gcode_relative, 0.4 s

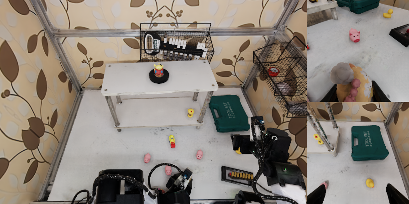R 241 -323 221, 82 -1 -57, -1 -100 0, 93. L 133 -88 27, 70 -57 -44, -64 -76 -3, 45. Camera -117 51 882, 64 1 -77, -1 -100 -2

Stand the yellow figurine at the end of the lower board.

T2 G91 G1 X12.7 Y12.5 Z38.6 A-4.8 B0.1 C4.3 S40.2
